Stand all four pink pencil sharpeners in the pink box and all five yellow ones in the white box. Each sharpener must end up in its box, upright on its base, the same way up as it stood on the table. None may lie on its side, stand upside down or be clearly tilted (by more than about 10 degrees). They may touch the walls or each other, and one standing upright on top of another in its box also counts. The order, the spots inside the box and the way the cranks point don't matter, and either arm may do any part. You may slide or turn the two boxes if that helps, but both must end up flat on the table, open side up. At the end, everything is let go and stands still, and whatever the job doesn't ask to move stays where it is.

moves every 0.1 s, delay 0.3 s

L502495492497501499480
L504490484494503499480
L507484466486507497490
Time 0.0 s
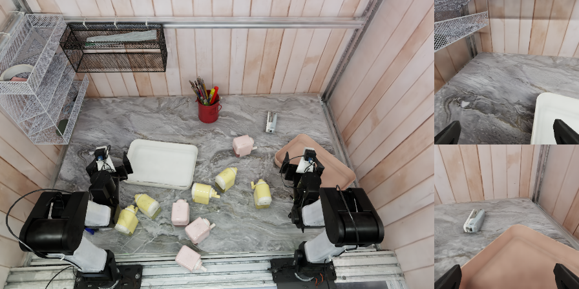C557 R580707373515517597599500484094 L406706371477517596597501523095

L510488452478510496500
L510503440465514496500
L508520436454517497500
L506527432445520499500
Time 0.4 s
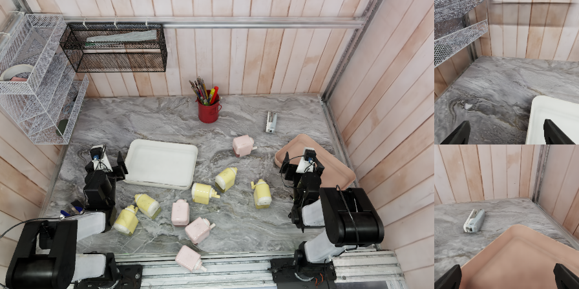C557 R580707373515517597599500484094 L407699367479517596598500522075

L508527424441523499500
L514521415441525500500
L521514410444526500500
L531512408448526500500
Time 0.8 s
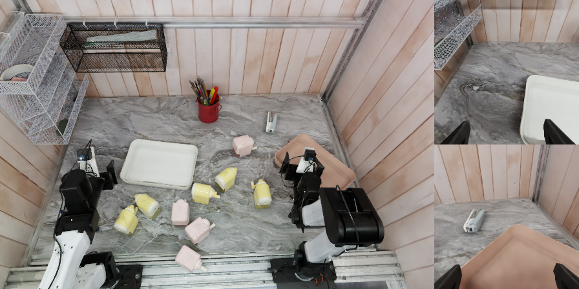C557 R580707373515517597599500484094 L407690354488536593599502513075

L536513409452524500500
L536521418461519500500
L534520429470514500500
L527530449481508501500
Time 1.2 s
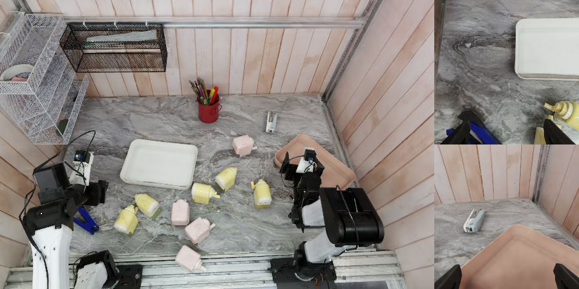C557 R580707373515517597599500484094 L409688333501577564599506491075

L520539467489502501500
L511543481492497500500
L504536493495494500500
L500518503500494500500
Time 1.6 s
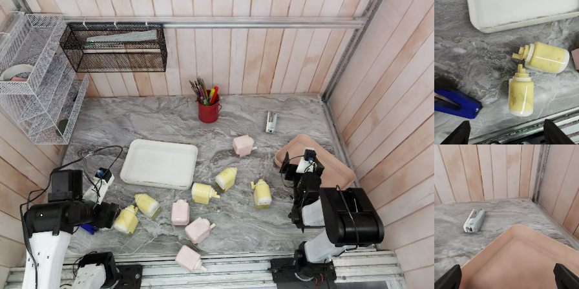C557 R580707373515517597599500484094 L421695316511591540596501471075

L499506505502495500500
L499500504502497500500
hold
hold
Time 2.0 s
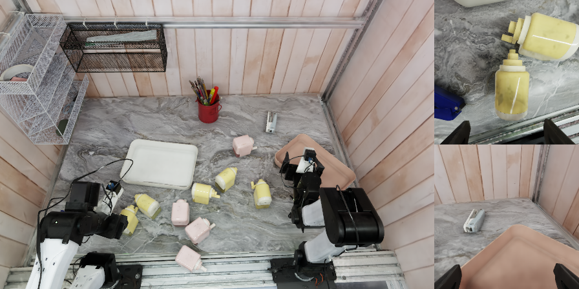C557 R580707373515517597599500484094 L423706312510593534596499473075

hold
hold
hold
hold
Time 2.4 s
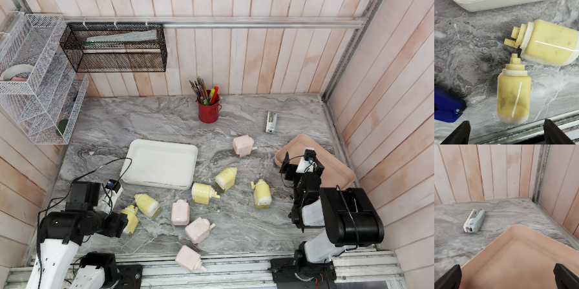C557 R580707373515517597599500484094 L423706313510593536597500475075

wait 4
L503508501
L505515502500501500500
L508521506500502500500
L509521511502502500500
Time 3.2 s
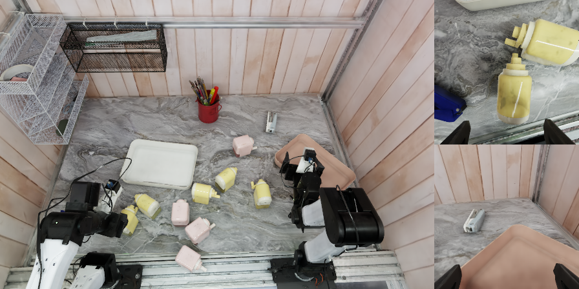C557 R580707373515517597599500484094 L422706313510593536597500475075

L508523514503502500500
L505526514503501500500
L502523512
L502517512503500499500
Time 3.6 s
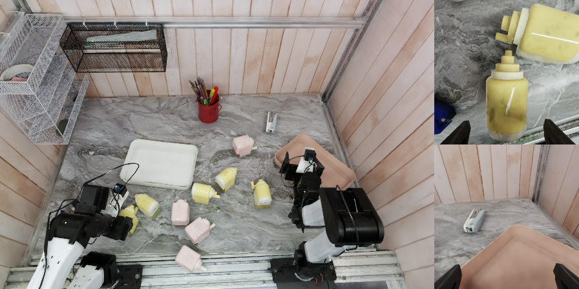C557 R580707373515517597599500484094 L425713313511594533596499471075

L502507511504500499500
L501501510503500499500
L500499507
L500499505
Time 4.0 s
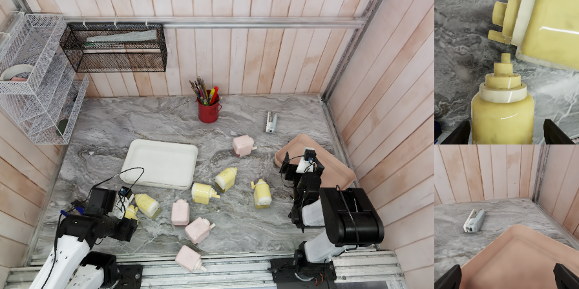C557 R580707373515517597599500484094 L426721314511594533596499471075

L500499503
L500500502
L500500502
hold
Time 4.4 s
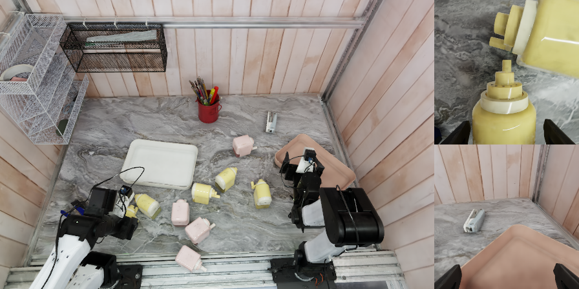C557 R580707373515517597599500484094 L426721316511593535596499471075

hold
hold
hold
hold
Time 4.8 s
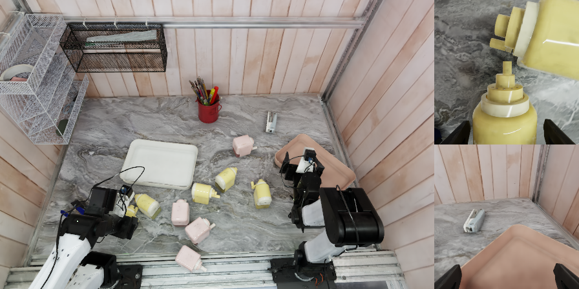C557 R580707373515517597599500484094 L426722317511593535596500471075

L501498500500500500460
L501498500500500500460
L501498500500500500460
L501498500500500500460
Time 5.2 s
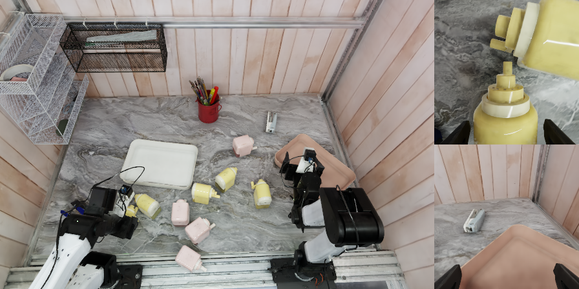C557 R580707373515517597599500484094 L426722317511593535595500470066

L500498500500500500460
L500498500500500500460
L496489506
L492480511
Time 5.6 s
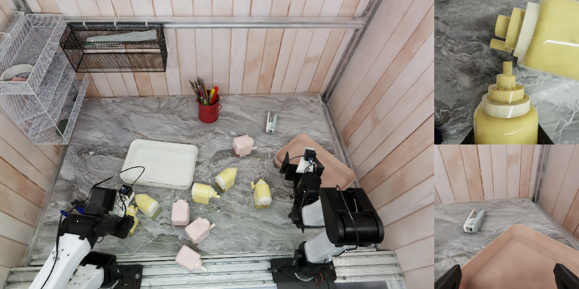C557 R580707373515517597599500484094 L426722317511593535595500470048

L482465529501499500490
L474455544503498500490
L478454561503498500490
L487457571503499500490
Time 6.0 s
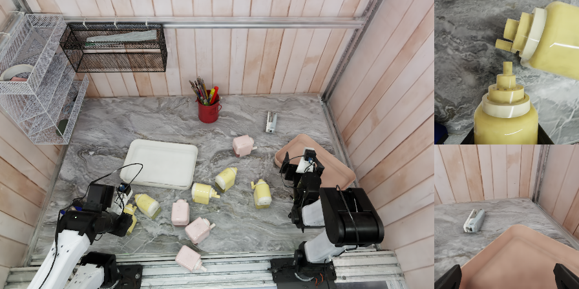C557 R580707373515517597599500484094 L424719318510594533596499472048

L502464577503498500490
L510467580503495499490
L515470583504493499490
L513473584503490500490
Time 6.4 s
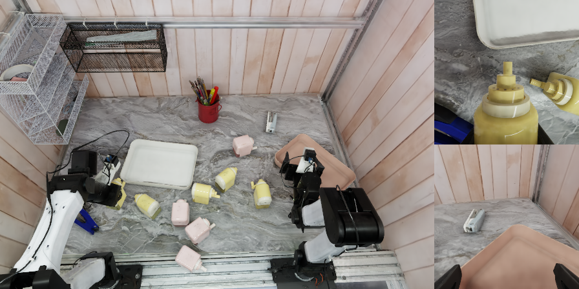C557 R580707373515517597599500484094 L416706337508594532598499479048

L510482574502490500490
L509489563501491500490
L508505542500493500490
L508518527500495501490
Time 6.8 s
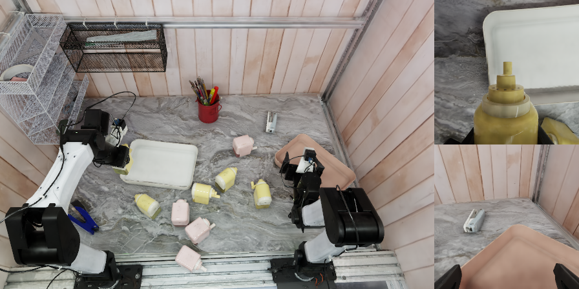C557 R580707373515517597599500484094 L421697365508594535598499482048

L507525513500496501490
L505525509501497501490
L502519506
L500512505
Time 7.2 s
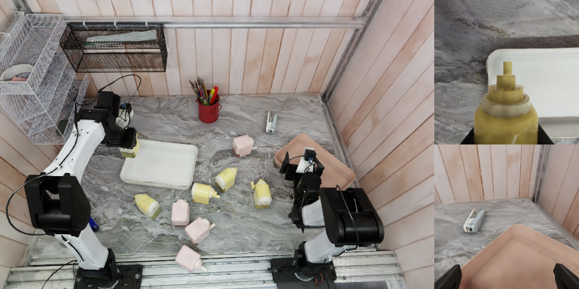C557 R580707373515517597599500484094 L423698379506594534599498487048

L499506505
L499504504
L499505503
L499505502
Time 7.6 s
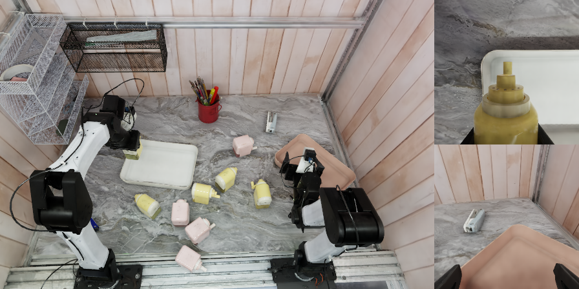C557 R580707373515517597599500484094 L425703380506594534599498488048

L500504501
L500503501
hold
hold
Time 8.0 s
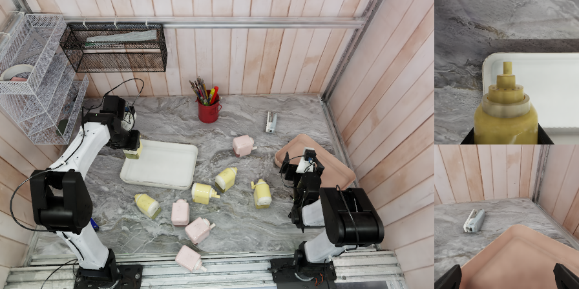C557 R580707373515517597599500484094 L424704381505593535599498489048

hold
hold
hold
L502509499
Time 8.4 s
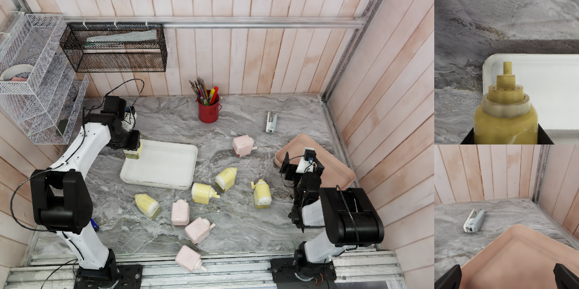C557 R580707373515517597599500484094 L424704381505593536599499489048

L504517498
L505526497
L506529499
L504527503
L502524506
L501518508504500500490
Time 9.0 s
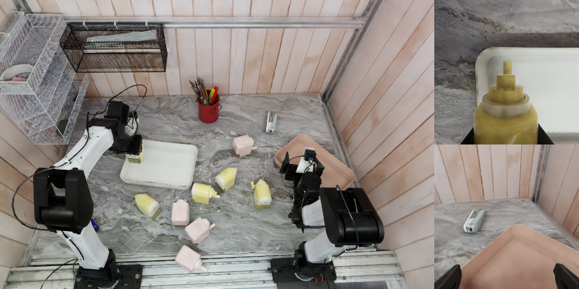C557 R580707373515517597599500484094 L425711379505594533599499489048

L500514508504500500490
L500506507503500500520
L500501506503500500520
L500500503501500500518
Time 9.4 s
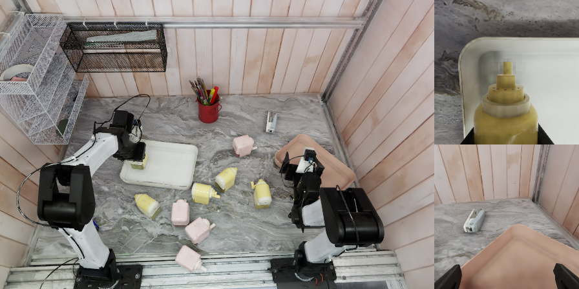C557 R580707373515517597599500484094 L426720378505594533599499489048

hold
L500502498
L500502498
L499491498
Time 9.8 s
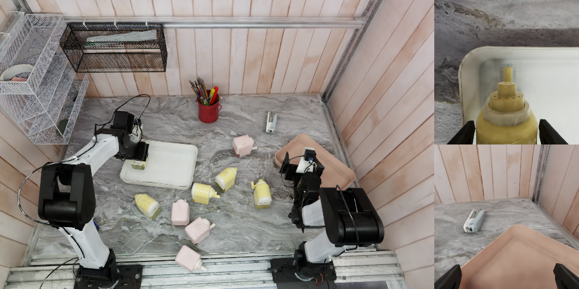C557 R580707373515517597599500484094 L426720381505593536599499489066

L499480498
L498459493499493500509
L497439490501486499509
L500432474502476499505
L503431459502469499500
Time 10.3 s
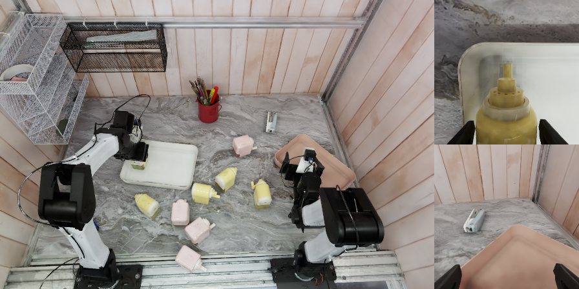C557 R580707373515517597599500484094 L426720380505594534599499489066

L509447446501463499500
L512462440499458499500
L512478437498455499500
L510488434497453499500
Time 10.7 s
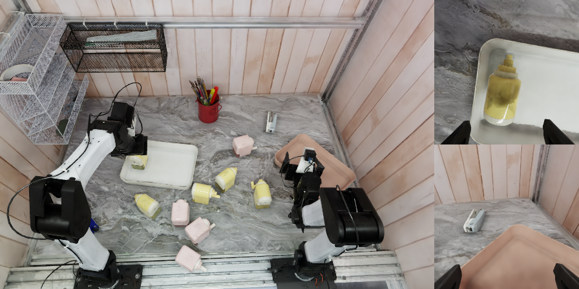C557 R580707373515517597599500484094 L427705375499593536600499505074

L507494431497452500500
L506495431498451501500
L505498431498454501500
L503501432499457502500
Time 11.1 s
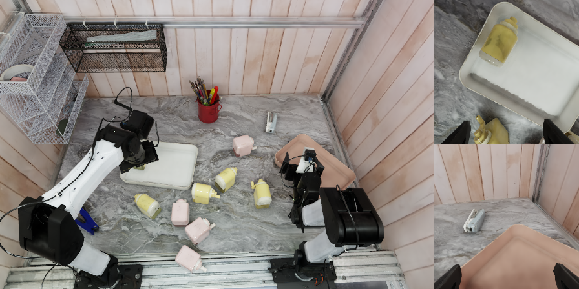C557 R580707373515517597599500484094 L438695356488594533590496544074

L496512442499466503500
L492519453500474503500
L488522470500482503500
L489520483502489502500
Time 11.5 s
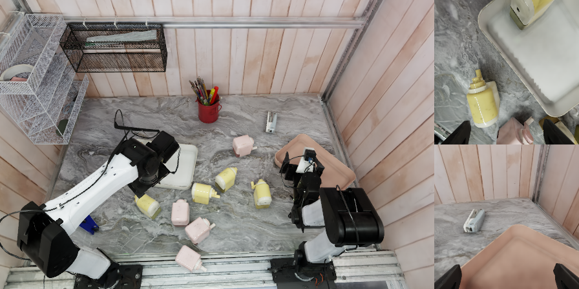C557 R580707373515517597599500484094 L447696339480595526570496571074

L492509494503493501500
L494501498503496501500
L495494499503498501500
L493494498
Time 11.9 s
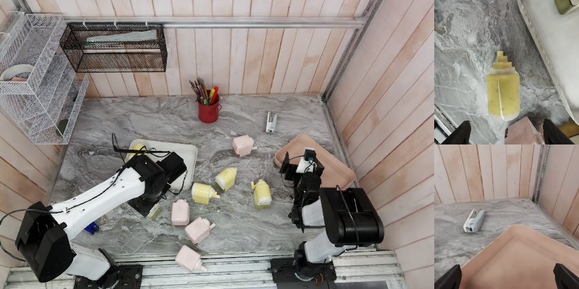C557 R580707373515517597599500484094 L447705327473595518555499584074

L492494497
L492494497
L492495496
L493497496
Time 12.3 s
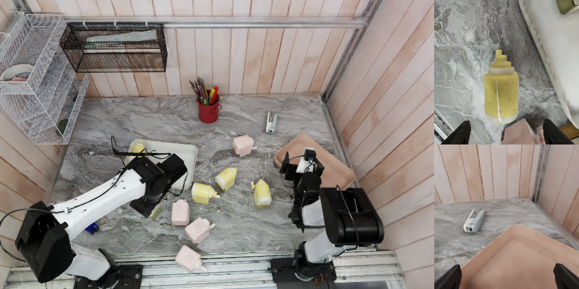C557 R580707373515517597599500484094 L448706327474595519553497585074

L495499496
L497500497
L498500498
hold
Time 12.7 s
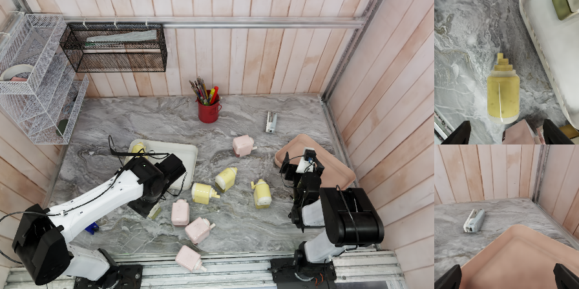C557 R580707373515517597599500484094 L446705327473594521552496585074

hold
hold
hold
L501508506
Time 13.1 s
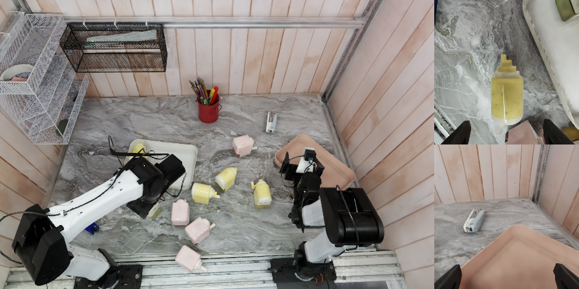C557 R580707373515517597599500484094 L446705326472594520552498585074

L502515511
L499524512
L497531512
L495536509500502500500
L496537507501503499500
L500532508502503498500
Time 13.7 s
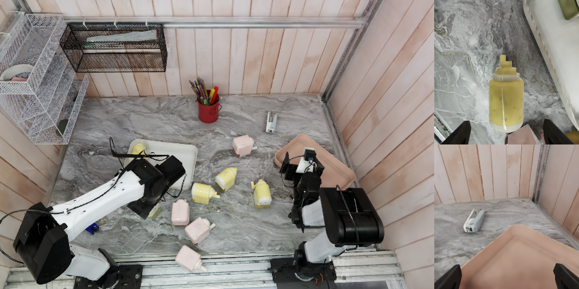C557 R580707373515517597599500484094 L445709327471594520552498585074

L502526509502502498500
L505516511502501498460
L504510510502501498460
L502506508501501499460
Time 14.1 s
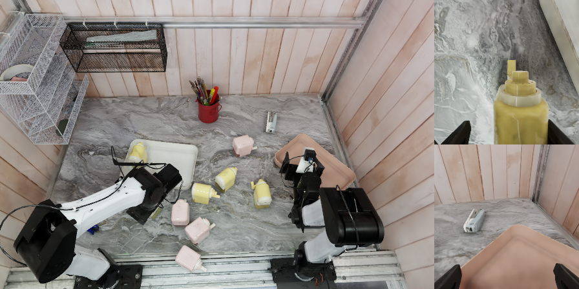C557 R580707373515517597599500484094 L442718325470594518553500585074

L501506506500501499460
L502506506500500499460
L502506506500500499460
L503495506
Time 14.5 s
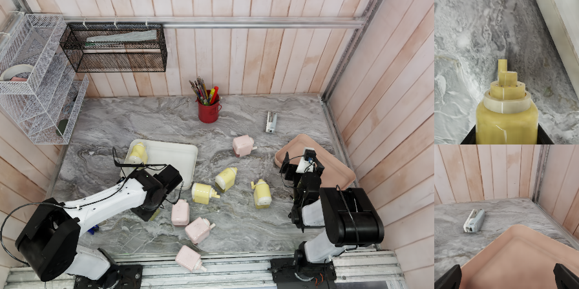C557 R580707373515517597599500484094 L443721327471594520554498584048

L503484506
L504463509500494499490
L504443510500488499490
L501436516499482499490
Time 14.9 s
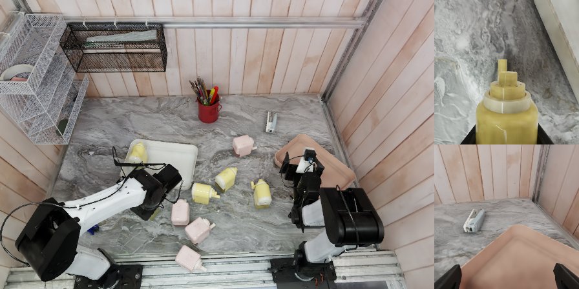C557 R580707373515517597599500484094 L442721327471594521554498584048

L493442517497478501490
L487460527494475502490
L486474536494474503490
L491487542495477502490
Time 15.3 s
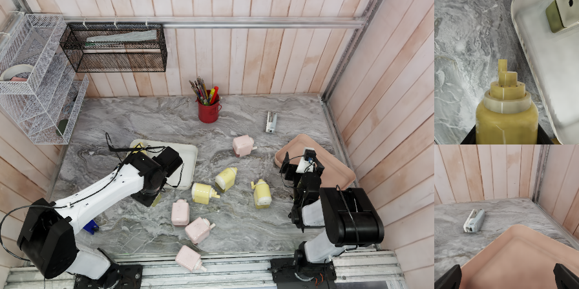C557 R580707373515517597599500484094 L445705335473594522545492589048

L497494542496480501490
L499503530497487500490
L499508520497492500490
L497513505497496499490
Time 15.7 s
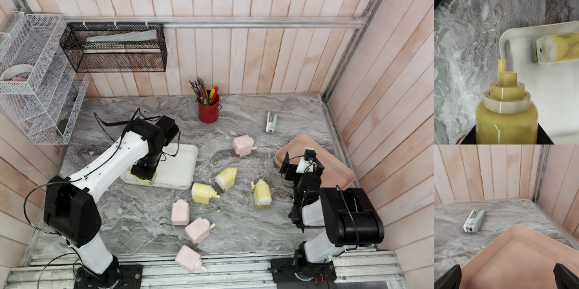C557 R580707373515517597599500484094 L442698350467594511521496598048

L499514501499497499490
L500509500
L501505498
hold
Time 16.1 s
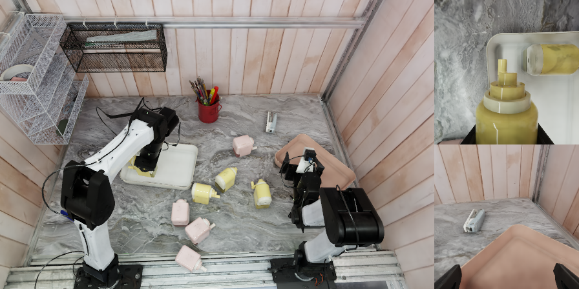C557 R580707373515517597599500484094 L441702357465593506513499599048

L501498500
L501498498
L501498498
L500497498
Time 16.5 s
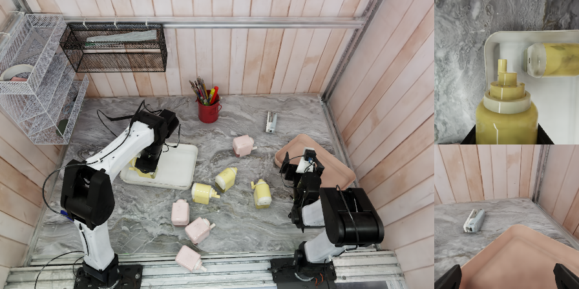C557 R580707373515517597599500484094 L441705357465594506513498599048

L500497498
L500497498
L500497498
L500497499
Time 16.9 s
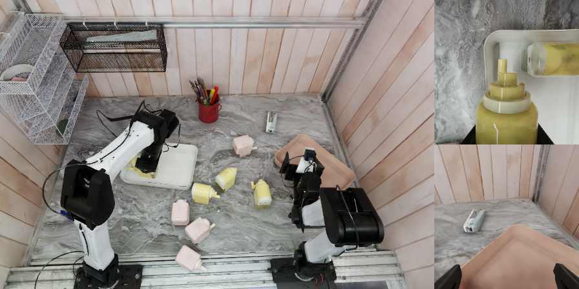C557 R580707373515517597599500484094 L441705357466594506512498599048

L500497500
L500497501
L501497502
L501498502
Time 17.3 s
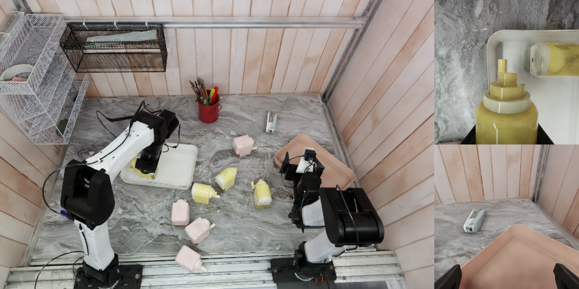C557 R580707373515517597599500484094 L441705356466594505511499599048

L501498502
hold
hold
L490504502
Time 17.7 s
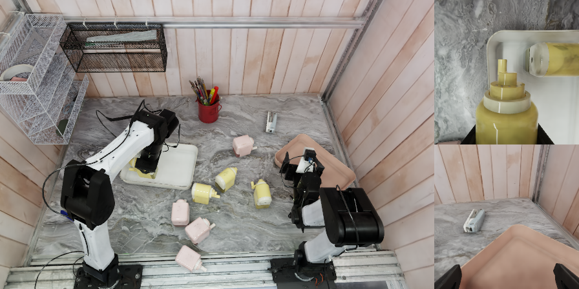C557 R580707373515517597599500484094 L441704357466594505511499599048

L480509504
L469514508
L464516510
L477517514501504500490
L490519516502505500490
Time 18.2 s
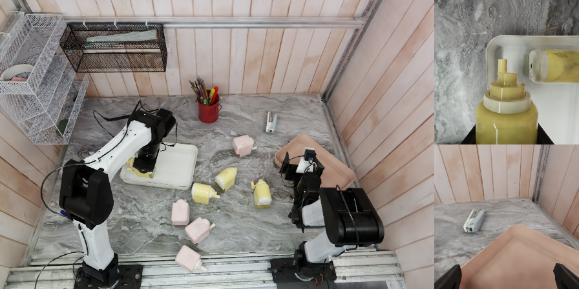C557 R580707373515517597599500484094 L438705357466594504509499600048

L511522509502505500490
L524527501501504500490
L529532495499504501490
L529533494
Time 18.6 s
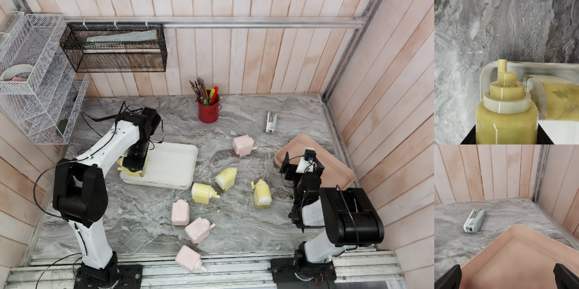C557 R580707373515517597599500484094 L430709361466594505507497600048

L520530495
L513527495
L507521496
L505517497
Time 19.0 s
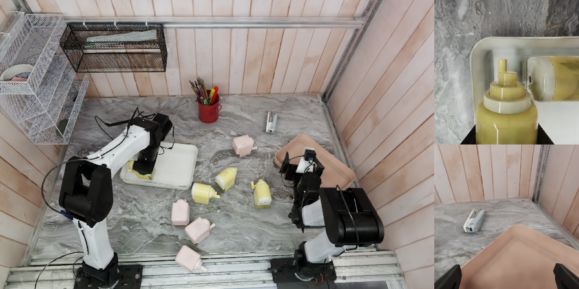C557 R580707373515517597599500484094 L437714360467594507512497599048

L504515497
L503514497
L503514496497501501490
L503514496497501501490
